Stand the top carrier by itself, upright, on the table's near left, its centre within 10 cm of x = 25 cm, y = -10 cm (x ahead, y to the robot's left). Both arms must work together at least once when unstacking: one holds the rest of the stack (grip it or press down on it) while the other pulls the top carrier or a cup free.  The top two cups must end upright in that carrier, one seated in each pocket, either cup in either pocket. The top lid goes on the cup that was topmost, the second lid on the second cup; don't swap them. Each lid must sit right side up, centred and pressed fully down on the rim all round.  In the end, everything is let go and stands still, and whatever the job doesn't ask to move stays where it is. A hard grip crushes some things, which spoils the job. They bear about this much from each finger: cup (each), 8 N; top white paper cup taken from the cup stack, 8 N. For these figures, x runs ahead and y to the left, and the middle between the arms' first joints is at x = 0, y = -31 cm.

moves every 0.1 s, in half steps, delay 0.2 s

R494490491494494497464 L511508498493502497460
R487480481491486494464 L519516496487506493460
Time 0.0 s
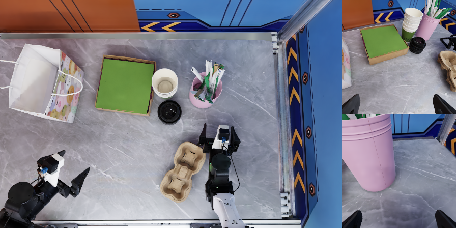C582 R543767276511539591599501488094 L428728245554549568583485446094

R473454458478468488482 L547536491468514484460
R460434442469452482500 L570550485455522477471
R447438425456438475500 L592562477439530466480
R440460409444430471500 L603560473432534461494
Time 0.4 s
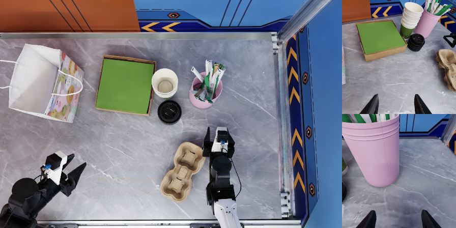C582 R540760271502543590600496499058 L432734245558555560580476446031

R435512390429424468500 L610552470429536454500
R434546375423422467500 L615542471430536450500
R435556370423420467500 L619532472429536446500
R434546367427418468500 L621526474429536444500
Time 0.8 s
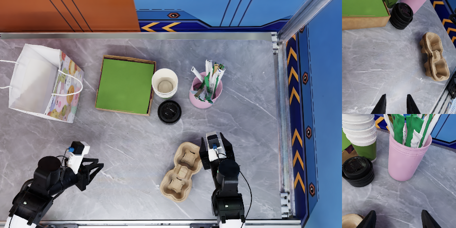C582 R532750261483562577593484533058 L445751241572564526567443453026

R435534372432418471500 L621524476431536444500
R436528374436418472500 L618524478431536444500
R449522384444428475500 L612520477437534445500
R459514394451438478500 L608518478443532446500
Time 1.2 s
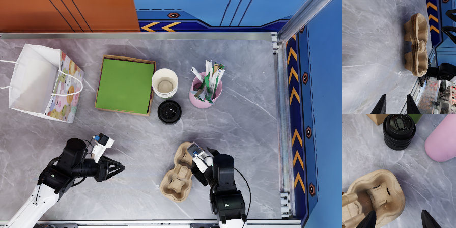C582 R524754248473583548574486566058 L460762238585553496550418472026

R473506417462456485500 L596512478461524450500
R482502435471468490500 L589508480476518453500
R492498458481480494500 L568494484491512460500
R497496471488488498500 L548490485496508469500
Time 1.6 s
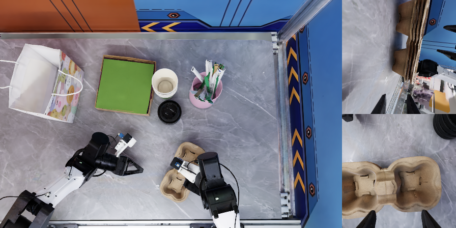C582 R518757236472594521551496586058 L475773235591531474531405496026

R497492481492492499500 L526480491500506478500
R497490485494494501500 L514478492503506484500
R496490489496496501500 L506484491502506490500
R496490489 L503496486499506494500
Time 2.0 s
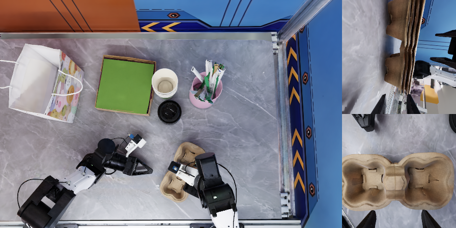C582 R518758233473595515546499589058 L482774234594518472518402498026

R496492491 L501502484496506497500
R495496493 L499506484496508497500
R497498495 L499508485496506499500
R496498497 L498506491
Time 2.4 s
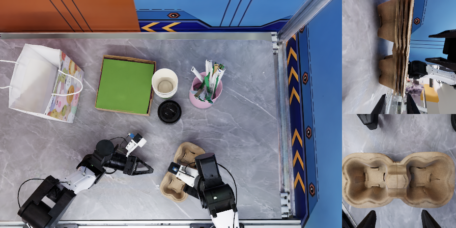C582 R518757232474595513545500589058 L483772234595515472515401497026

L499502496
hold
hold
hold
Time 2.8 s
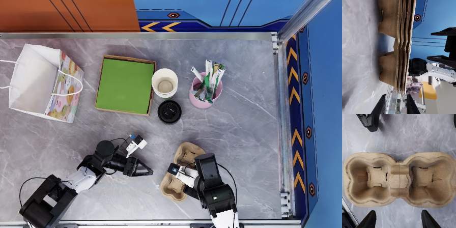C582 R517756231473595512545501590058 L483772233594515469515401498026

hold
R493512507 L509504494
R484526511 L519506487
R472546519 L527508485
R467564522 L533508488
R476568518498506498500 L531504498
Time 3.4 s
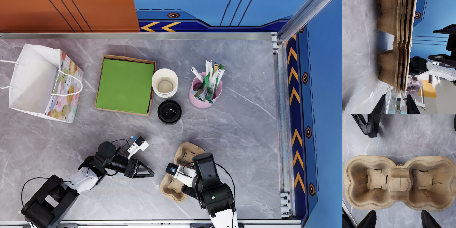C582 R515757232472595513543500590058 L484773231593514467514401498026

R486560518500508498500 L531500506504494501500
R495552517502508498500 L522496514504492501500
R499552514503506496500 L517494519504492499500
R500552508503506496500 L510494520504492499500
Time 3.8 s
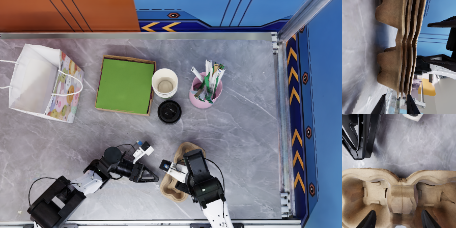C582 R510765234471595511542502591058 L488774227593515465515401499026

R503548505503504496500 L510494520504492499500
R506536503503504496500 L509494518504494499500
R507526503501504496500 L509494518504494499500
R510520502501504496500 L507494516504494499500
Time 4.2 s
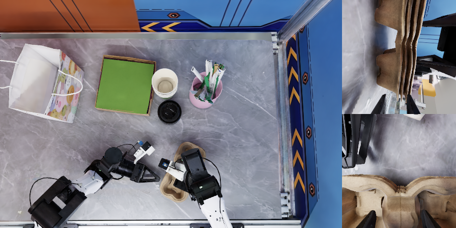C582 R509771235471595512543502590058 L489774227593515466515401499026

R510518500499504494500 L504496511
R511518498499504494500 L503498507
R511518496497504493500
R511516496497504495500
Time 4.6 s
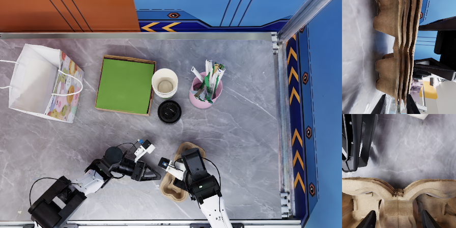C582 R509771236471595513543501590058 L490774229594515469515401498026

R507512495
R504506499
hold
hold
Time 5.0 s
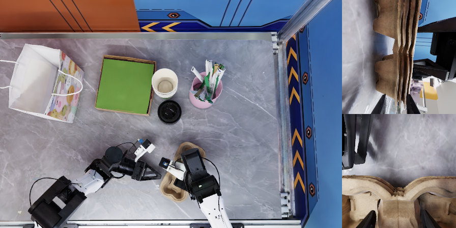C582 R510774235473595512544501590058 L490774229594515469515401497026

hold
R500498500500500500474
R500498500500500500474
R500498500500500500487
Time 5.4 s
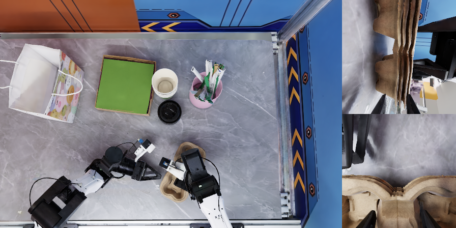C582 R510774235473595512545501590046 L490774229594515469515401497026

R500498500500500500494
R500496500501500504494
R500492500500500508494
R498490500502500513504
R496486497501498516500
R494488497501498515500
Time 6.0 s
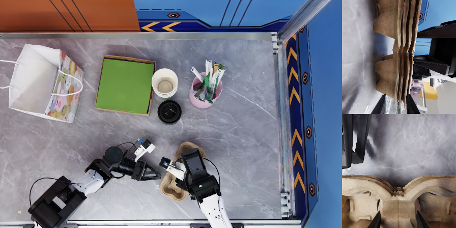C582 R510774235472595512545501589039 L490774229594515469515401497026

R493490497502496511500
R493492497502496509500
R493492497503496507500
R494492499503496507500
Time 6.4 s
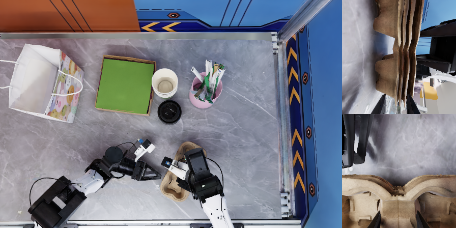C582 R511773235469594512546503589039 L490774229594515469515401497026

R494492499503496507500
R494492499503498505500
R496496499
hold
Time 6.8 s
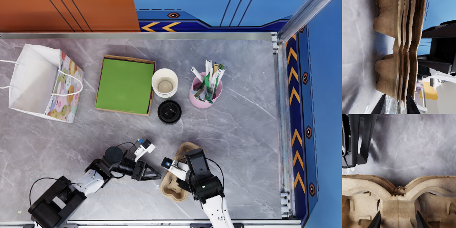C582 R510772235468594513545504589039 L490774229594515469515401497026

hold
hold
hold
L503498496
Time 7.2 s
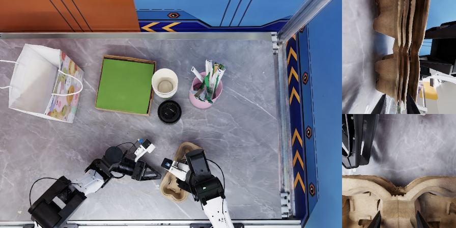C582 R510772235466593513545503589039 L490774229594515469515401497026

L507498495
L511498494
L515496495
L517498495
L519500497
L517502497
L517504497
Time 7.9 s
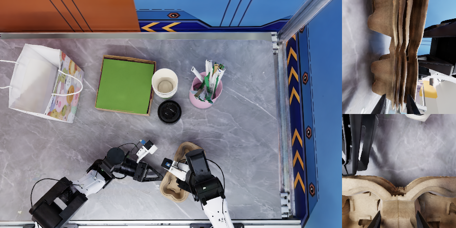C582 R510772235466593514545503589039 L492773228594515468514401497026

L512506500
L508508501
L506510503
L504510503
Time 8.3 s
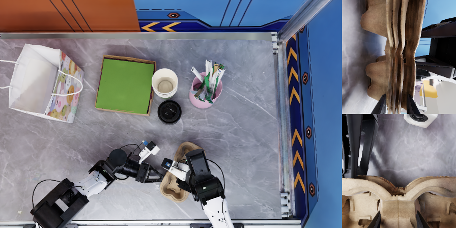C582 R510772235466593514545503589039 L494772227594514468514401497026

L504510503
L504510503
L502508500
L502506500
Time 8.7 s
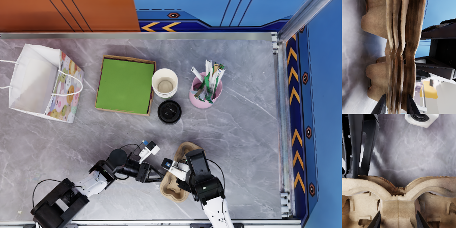C582 R510772235466593514545503589039 L494772228594515468514401497026

hold
hold
hold
hold
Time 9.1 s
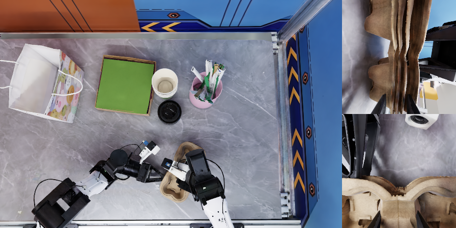C582 R510772235466593514545503589039 L495773228594515469515401497026

hold
L498500500500502500485
L498498500500502500485
L498500500498500502492
L496506499
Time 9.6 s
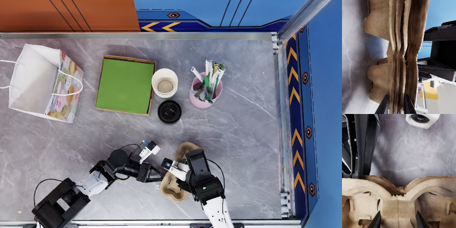C582 R510772235467593514545503589039 L495772228594514469514401496017

R500490502499498496500 L496506499
R499482504498498491500 L496506499
R499468506498500487500 L496506499495500503507
R499454508499500485500 L498506500
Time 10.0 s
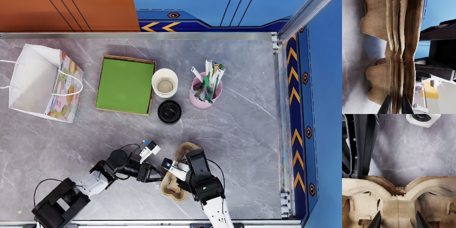C582 R510772235467593513545503589039 L495772228594514469513401496015

R501434506500500490500 L498506500
R504420503500502492500 L498506498
R506428499499502494500 L498506500
R507440495 L498506498
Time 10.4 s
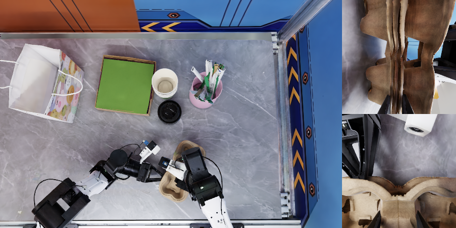C582 R509765236471595513544501590039 L495772228594514469513401496015

R506462491 L498506498
R506474491 L498504498
R505480497 L498504500
R502480500 L498504500
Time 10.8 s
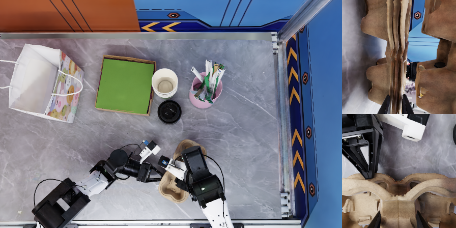C582 R510759236472595512545502589039 L495772228594514469514401496015

R501480504 L498504498
R499480506 L498504498
R499482506
R499488504
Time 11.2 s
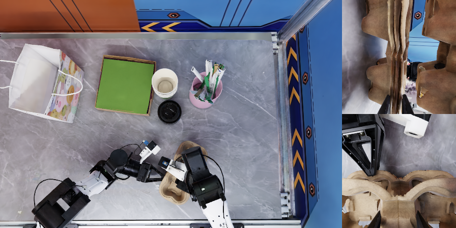C582 R510758235473596511545503589039 L495773228594514469514401496015

R502496502
hold
hold
hold
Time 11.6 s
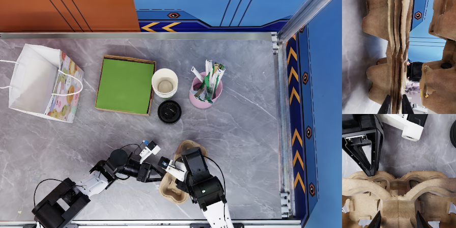C582 R510756236473595513545501589039 L495773228594515469514401497015

hold
L500500498500500502524
L500498498500500502524
L489492504504500499514
L479478512510500492500
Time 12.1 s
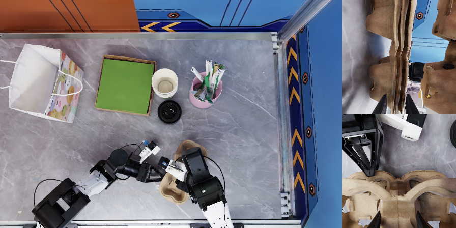C582 R510756236473595513545500589039 L494774227593516468517401500031

L456474516512500492500
L435468522514500492500
R498484500 L414456522524494501500
R496468499 L402448522533490506500
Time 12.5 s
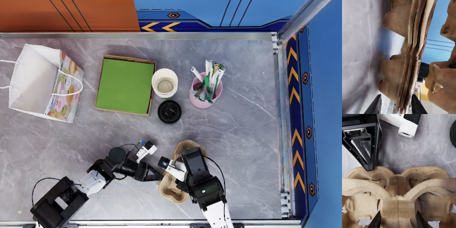C582 R510756236473595513545500589039 L488776228593518469521402506038

R470470498498496500500 L382438520549480522500
R446486496496494499500 L366436521563474534500
R404508490494488499500 L347448522568466550500
R377520493493488497500 L335466523568460562500
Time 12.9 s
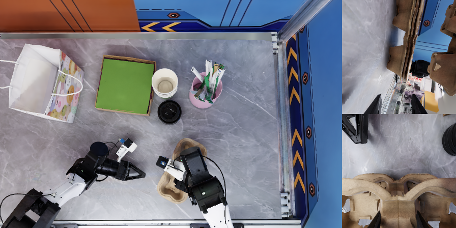C582 R507751237472595515543499590039 L473770231593529479530404501038

R355520501496488497500 L327484522566458572500
R345518511502490500500 L321490519563456577500
R344518515504492503500 L317488522562454581500
R344516515504492503500 L314482524562452583500
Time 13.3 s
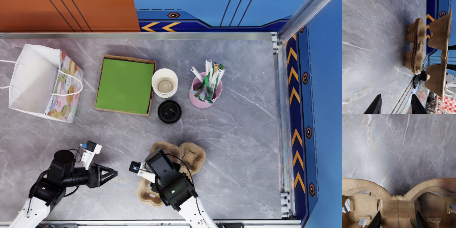C582 R486753234473596507531502595039 L448761234583554512555418485038

R344516515504492503500 L310478527562452583500
R343518513504490503500 L307472528560450583500
R346522509502488500500 L309466531558452582500
R348526506500488498500 L313458532558454580500
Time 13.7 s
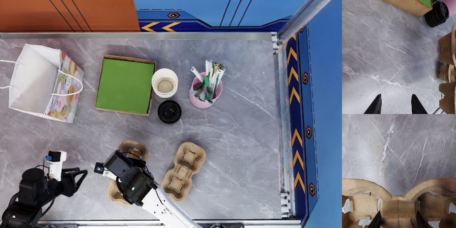C582 R460755236471596506522501597039 L421758236552571547584448486038

R380546501499490496500 L333454531554462571500
R411568497497492493500 L354450531549468564500
R454594493496498491500 L392448530541480551500
R472608499497500493500 L420444534537490542500
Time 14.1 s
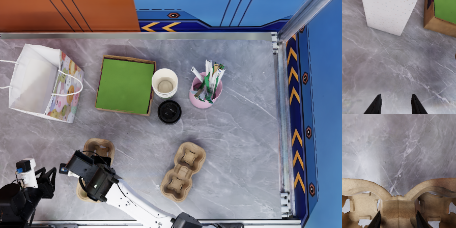C582 R432760237468595504513500599039 L392756237509570571598483504038

R484596501 L451444533535496531500
R487586502 L472442531532500524500
R489570502 L482446529529502520500
R492560500 L485446528527502517500
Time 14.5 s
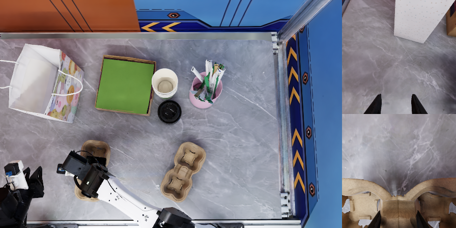C582 R430771236471596503513501599039 L384756238499568574599493509038

R496548499 L485448528528500515500
R498540498 L485448526528500515500
R501536496 L487452524524500513500
R503536494 L490464520519500508500
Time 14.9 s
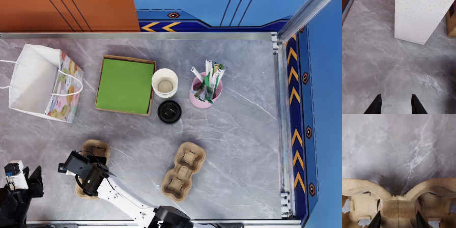C582 R428775237469595504513500599039 L383755239497566575600496507038

R505536495499502494500 L493476515511500504500
R507536493497502493500 L496484509508500501500
R507532493497500493500 L499492506
R505520497 L500496502
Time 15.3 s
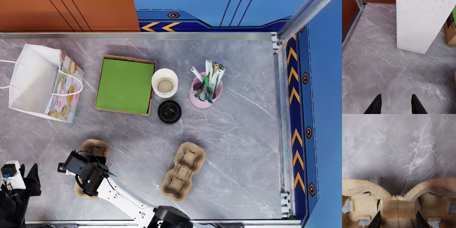C582 R428777237470595504513500599039 L382750241495558581600500507038

R500506500
R502506500
R502504500500500500526
R500502500500500500526
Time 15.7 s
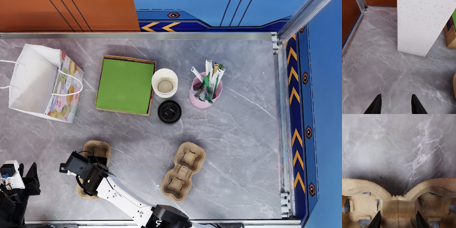C582 R429779236471596503513501599039 L382750242494557582600500507038

R500484500500500500515
R500464500
R498434500
R496404501
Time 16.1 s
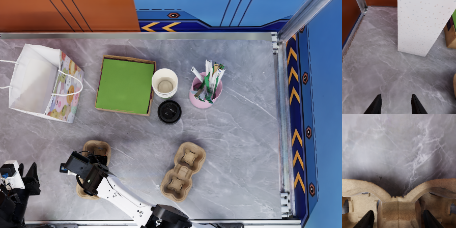C582 R429779236471596503513501599063 L382750242494557582600500507038

R501392506502504502530
R513396507502506500530
R552412528507524503515
R581418556514542511500
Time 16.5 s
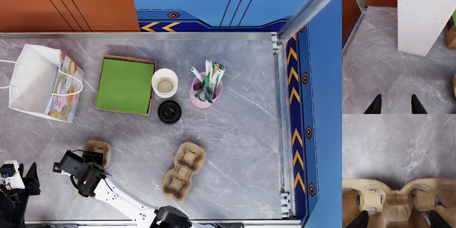C582 R426768238469595505514500599085 L382750242494557582600500507038

R610406584525562519500
R618380620539576532500
R612368637547586542500
R608370639551588542500
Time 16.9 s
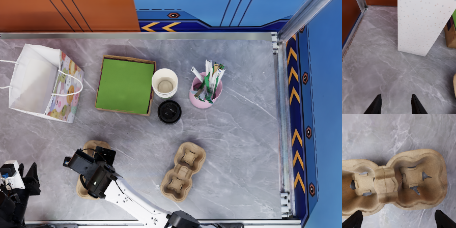C582 R442761245472594517537494593092 L382750242494558581600500507038

R607380634551588542500
R611386633549588540500
R619392635550588538500
R622388637550588538500
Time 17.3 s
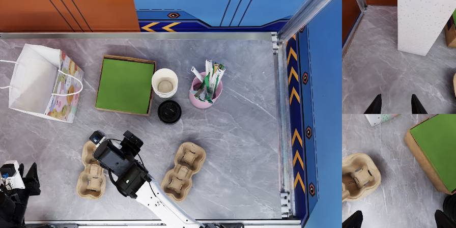C582 R460748263472583548573486567092 L382750241494558581600500507038

R624402638550586538500
R625416636550582536500
R613432621547574533500
R599442609543566529500
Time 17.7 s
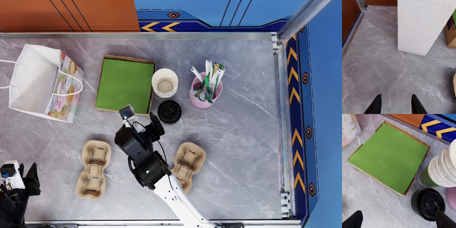C582 R476742281486571569593487533092 L382750241494558581600500507038

R571452585536550523500
R553468565527538517500
R533470541520524512500
R522466525517516509500
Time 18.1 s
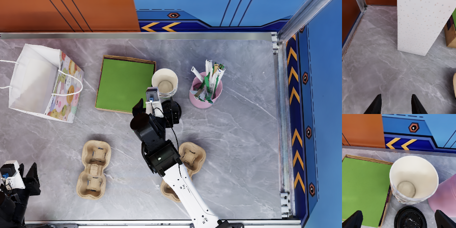C582 R489738296501558581600494502092 L382750241494558581600500507038

R517462517515510507500
R515464515513508505500
R514468513511508504500
R516468511511508504500
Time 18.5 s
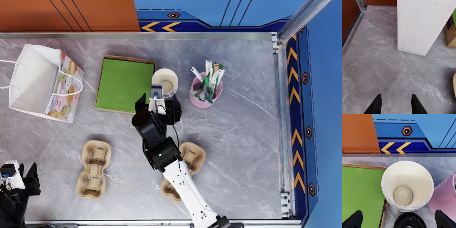C582 R491738298504556583600497497092 L382750241494558581600500507038

R514472511509506504500
R509476508507504503500
R506480503
R500482500
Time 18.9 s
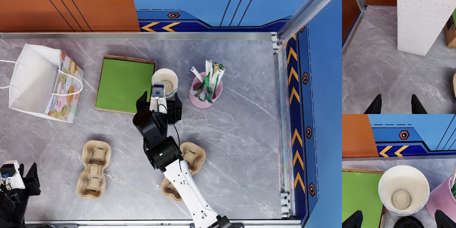C582 R492737300506553584600498494092 L382750241494558581600500507038

R498484498
R498484498
R498486498
R498486498
R498488500
